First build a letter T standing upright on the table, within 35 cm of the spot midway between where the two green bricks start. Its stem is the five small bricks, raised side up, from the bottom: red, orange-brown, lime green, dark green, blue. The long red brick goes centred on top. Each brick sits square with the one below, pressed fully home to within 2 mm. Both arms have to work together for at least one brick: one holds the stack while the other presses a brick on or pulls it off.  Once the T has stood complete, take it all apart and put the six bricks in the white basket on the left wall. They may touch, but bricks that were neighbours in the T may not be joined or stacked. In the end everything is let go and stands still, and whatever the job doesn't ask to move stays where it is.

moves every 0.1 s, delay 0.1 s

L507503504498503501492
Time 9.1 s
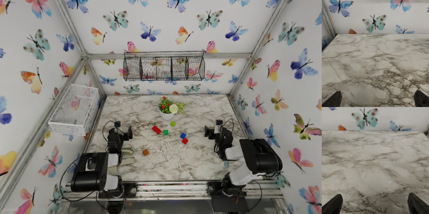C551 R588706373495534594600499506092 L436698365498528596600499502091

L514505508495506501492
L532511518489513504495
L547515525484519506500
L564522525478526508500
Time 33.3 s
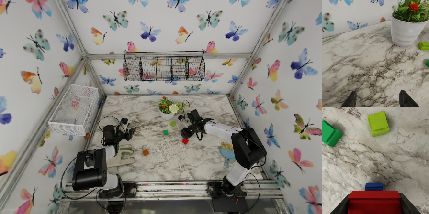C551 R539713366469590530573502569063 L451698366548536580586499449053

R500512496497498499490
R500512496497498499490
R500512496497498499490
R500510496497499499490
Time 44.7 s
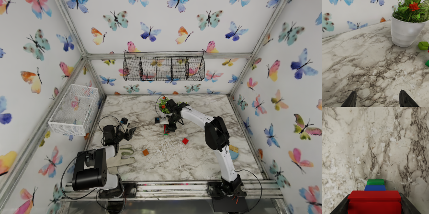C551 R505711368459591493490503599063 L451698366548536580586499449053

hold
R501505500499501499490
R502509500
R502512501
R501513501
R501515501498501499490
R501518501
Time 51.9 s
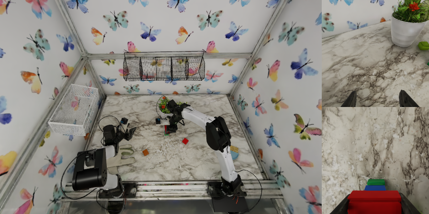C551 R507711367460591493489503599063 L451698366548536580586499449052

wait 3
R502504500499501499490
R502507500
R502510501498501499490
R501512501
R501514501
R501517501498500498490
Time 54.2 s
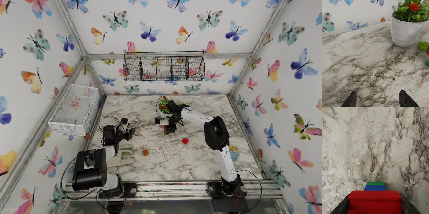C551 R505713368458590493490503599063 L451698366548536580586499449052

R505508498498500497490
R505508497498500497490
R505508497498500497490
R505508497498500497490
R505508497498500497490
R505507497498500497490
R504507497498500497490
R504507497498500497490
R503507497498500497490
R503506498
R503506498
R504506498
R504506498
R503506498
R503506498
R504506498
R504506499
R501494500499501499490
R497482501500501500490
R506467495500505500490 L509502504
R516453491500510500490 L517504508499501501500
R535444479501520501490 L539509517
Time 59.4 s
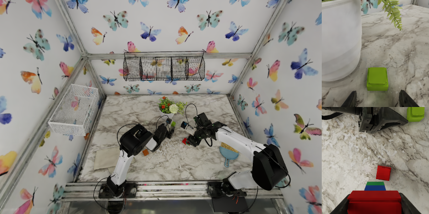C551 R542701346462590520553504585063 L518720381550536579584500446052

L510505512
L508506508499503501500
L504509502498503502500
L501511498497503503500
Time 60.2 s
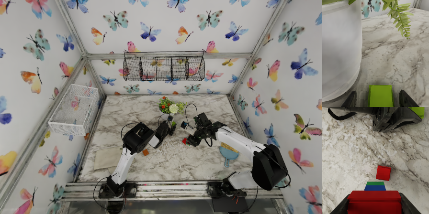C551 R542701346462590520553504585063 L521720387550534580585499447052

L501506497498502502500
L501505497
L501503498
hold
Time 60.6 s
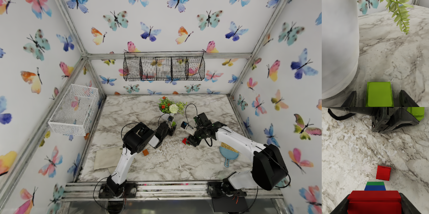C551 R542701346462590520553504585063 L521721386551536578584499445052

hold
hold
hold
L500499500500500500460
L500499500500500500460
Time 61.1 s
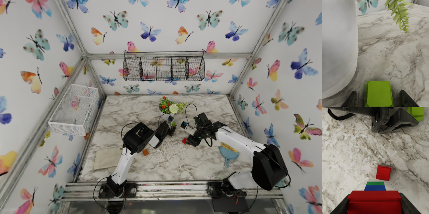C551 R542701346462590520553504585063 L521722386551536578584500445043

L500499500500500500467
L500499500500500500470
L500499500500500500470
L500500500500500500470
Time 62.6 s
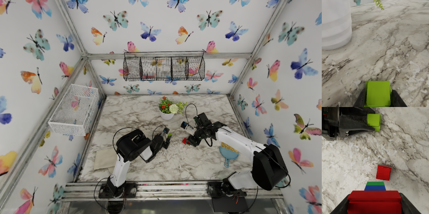C551 R543701346462590519553504585063 L512721361553539575582501442031

L493499495502496497490
L495499498502497497522
L496498498501497498522
L496498498501497498520
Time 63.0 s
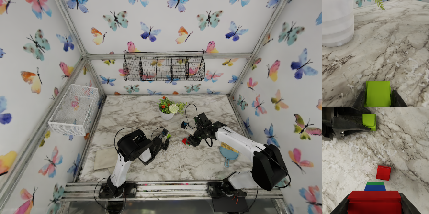C551 R543701346462590519553504585063 L511722360552537577582501443042

L497498499501497498500
L497498498501498498500
L497498498501498498500
L497499499
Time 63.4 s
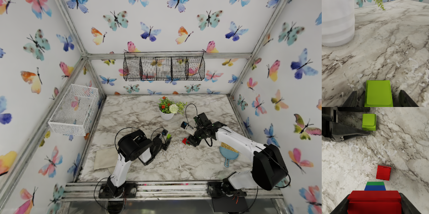C551 R543701346462590519553504585063 L511722360552537577583501444052

L498499500
hold
hold
hold
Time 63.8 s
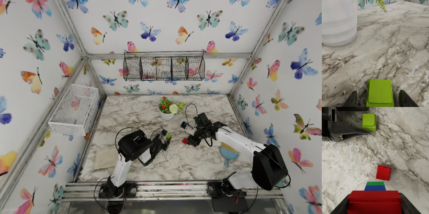C551 R543701346462590519553504585063 L510721359551535578584500445052

hold
hold
L499495497
L497489495
L489477495500499500500
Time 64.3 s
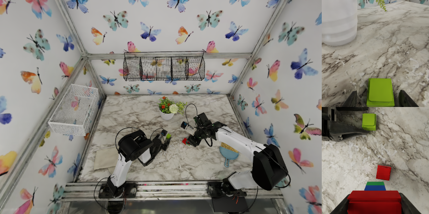C551 R543701346462590519553504585063 L510722359551536578584500445052

L483462497500497499500
R492498505 L464458508501492499500
R485497510 L446465519500488500500
R466495523501502500490 L426480526497484502500
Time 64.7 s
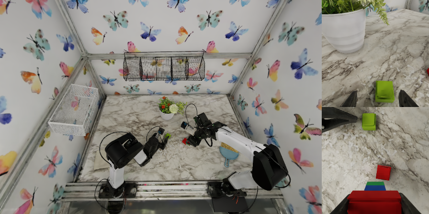C551 R543701346462590520553504584063 L503710359548532581586499449052

R449494535502503500490 L420489525496484503500
R439498541502504501490 L420490517496485503500
R439502542503505501490 L421489511497486502500
R451505534503505502490 L421489502497486502500
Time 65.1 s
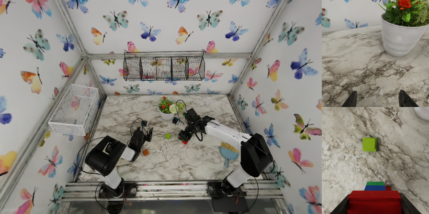C551 R529701355463591520554503584063 L474704369526534590596499473052

R460506525502505502490 L421489496498486502500
R473504513502504502490 L425491489497487502500
R479502507502503502490 L429492485497488501500
R484501504502501502490 L449496485497492501500
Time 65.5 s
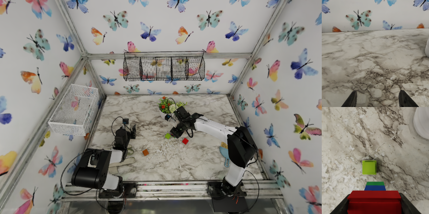C551 R519703360464591522557503582063 L445699369504533594600499496052

R486501505 L467499487497496501500
R489501506 L489503491497501501500
R489501506 L500503495497504501500
R489501506 L503500497499504501500
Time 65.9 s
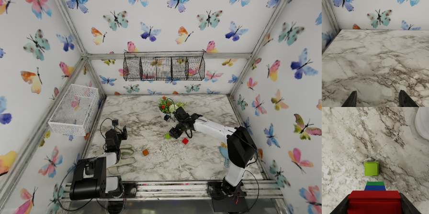C551 R518703359464591522557503582063 L433698365495535594600499506052

R489502506 L504498498500504501500
R490501506 L503497498500503501500
R494499505 L502497498
R497498503 L502497499
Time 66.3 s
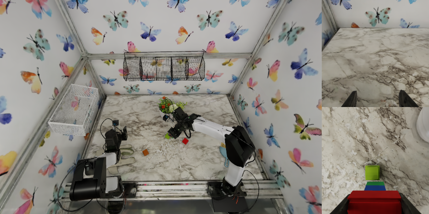C551 R516704360463590522557503582063 L433699365497536593600499504052

R499498502
hold
hold
hold
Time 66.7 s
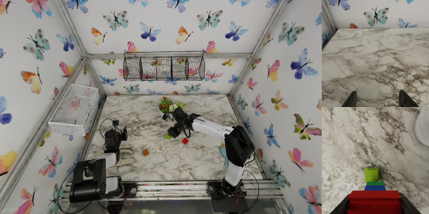C551 R515703361463590524557502582063 L434698365498536593600500502052

hold
L499498501
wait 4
R496502500
R491503502
R486506504
R484509505500500499490
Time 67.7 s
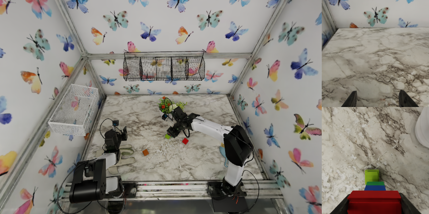C551 R513704362463590523557502582063 L433699365498536593600500502052

R488509503
R493507500
R497503500
R498501500
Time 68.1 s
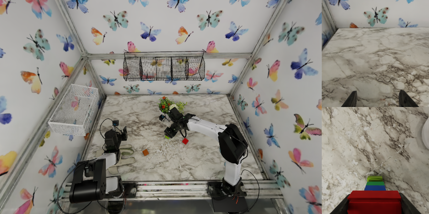C551 R510706362464590523557502582063 L433699365498536593600500502052

hold
hold
R499502499
R500502499
R500502499
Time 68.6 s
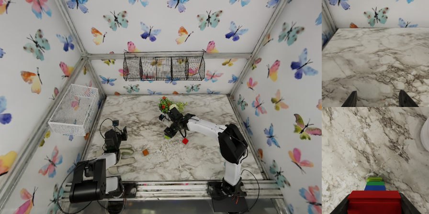C551 R510706363463590524557502582063 L433698365498536593600500502052

R501502498
R501502498
R501502498
R502502498
R502502498
R502502499
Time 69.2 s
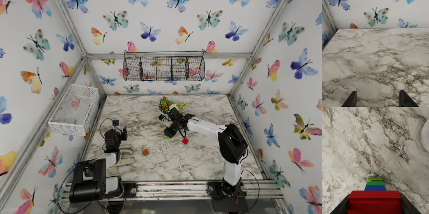C551 R509706363463590524557502582063 L433698365498536593600500502052

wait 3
R501504500499500499490
R502508500
R501510501498500498490
R501512501
R500514502
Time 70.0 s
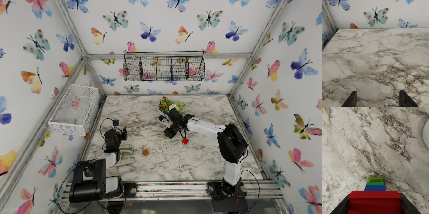C551 R510707362464590523557502582063 L433698365498536593600500502052

R500517502498500498490
R501519501497500497490
R503520499496500496490
R503515499497500497490
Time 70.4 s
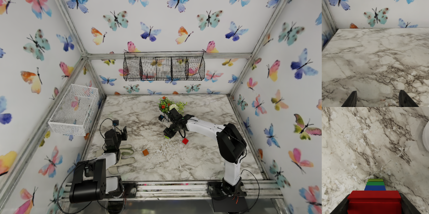C551 R509708363463590524557502582063 L433698365498536593600500502052

R503508499498500498490
R503508499498500498490
R503508499498500498490
R504508499498500498490
R503508499498500498490
R503508499498500498490
R503508498498500498490
R503507498498500498490
R503507498498500498490
R502507498498500498490
R502507497498500498490
R503507497498500498490
R503507497498500498490
R503507497498500498490
R500494500499500499490
R497481502500501500490
R489467494500504500490
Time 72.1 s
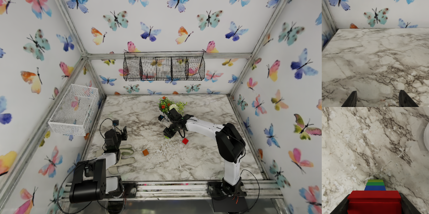C551 R508709364464590523557502582063 L433698365498536593600500502052

R482452486501507501490
R465445470502513503490
R454445458502518505490
R450457450502523506490
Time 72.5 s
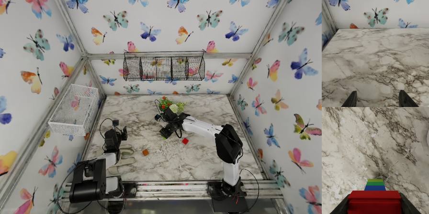C551 R501703358467592523562502579063 L433698365498536593600500502052

R451469450502527506490
R459482459502528505490
R464492467502528505490
R478494479502523504490
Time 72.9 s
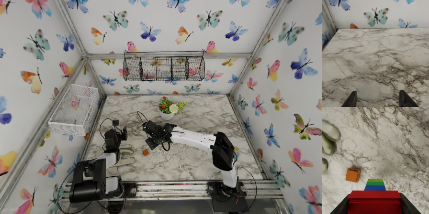C551 R484699339471591528574503567063 L433698365498536593600500502052

R486489488503518505490
R493483495504512506490
R495481498504508506490
R496483500504506505490
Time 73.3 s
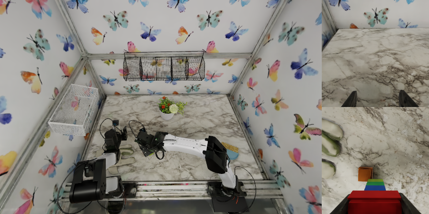C551 R480703332476592532583502556063 L433698365498536593600500502052

R496484498504503505490
R496484498504502505490
R497484500503502504490
R497483502503502505490
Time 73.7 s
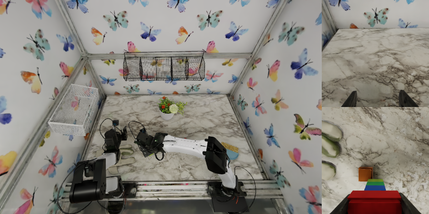C551 R480703331476591533584502554063 L433698365498536593600500502052

R497483502503501504490
R497483502503501504490
R497484502503501504490
R497484501503501504490
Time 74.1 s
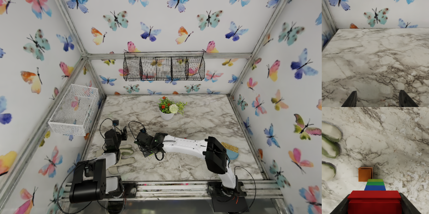C551 R480703332477591534585502553063 L433698365498536593600500502052

R497484501503500504490
R497485501502500504490
R497487501502500504490
R498492501
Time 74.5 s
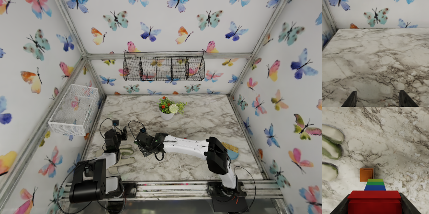C551 R479700332475590535585503553063 L433698365498536593600500502052

R499498501
hold
R501503499
R501503499
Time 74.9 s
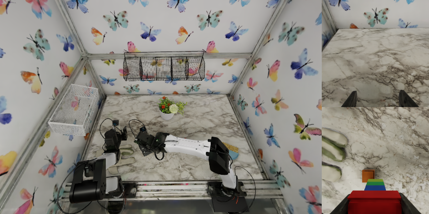C551 R479698332473589536585504553063 L433698365498536593600500502052

R501503499
R501503499
R501502499
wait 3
R493501501
R487502503499500499490
R482504505
R479511505498500498490
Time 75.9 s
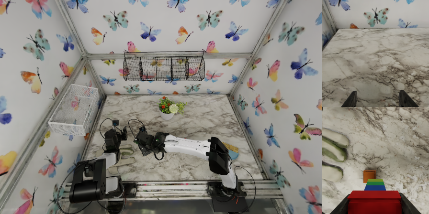C551 R477697332471588537585505553063 L433698365498536593600500502052

R489521501497500495490
R496524498497500494490
R500520497497500495490
R500515498498500496490
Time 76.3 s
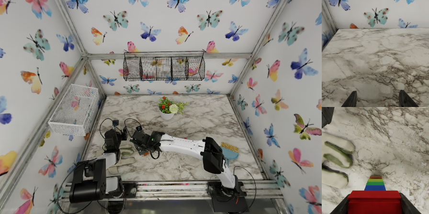C551 R473698333472589537585505553063 L433698365498536593600500502052

R500514499498500497490
R500514499498500497490
R500513499498500497490
R500514499498500497490
R500513499498500497490
R500509499498500497490
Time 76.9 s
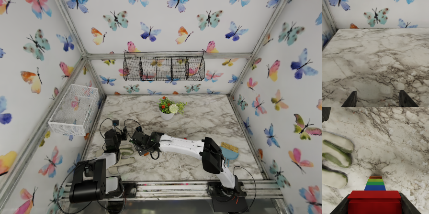C551 R473700333473589536585504553063 L433698365498536593600500502052

R500503499
R499497500
R500497500
hold
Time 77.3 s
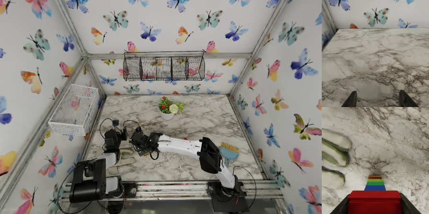C551 R473702333475590535585503553063 L433698365498536593600500502052

hold
hold
hold
hold
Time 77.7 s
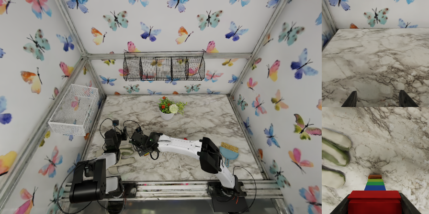C551 R473702333475590535585503553063 L433698365498536593600500502052

R500503502
R501507502500501499490
R500510502
R499512502
R498515503
R498517503500500498490
R498520503
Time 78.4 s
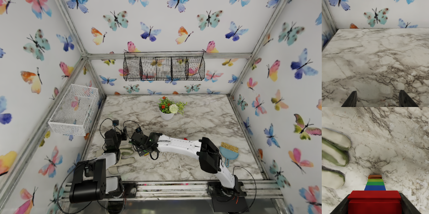C551 R473703333475591534585503553063 L433698365498536593600500502052

R499521502
R500518502
R501514502500500498490
R501514501
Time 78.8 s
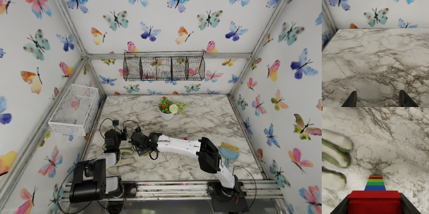C551 R472703333474590535585504553063 L433698365498536593600500502052

R501515501
R501515501
R502515501
R502515501
R502515501
R502515501
R503514500499500497490
R504514499498500497490
R504514498498500497490
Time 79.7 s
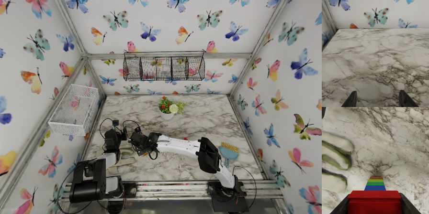C551 R471703334473589536585504553063 L433698365498536593600500502052

R504514497498500497490
R504514497498500497490
R505514497498500496490
R505514497498500496490
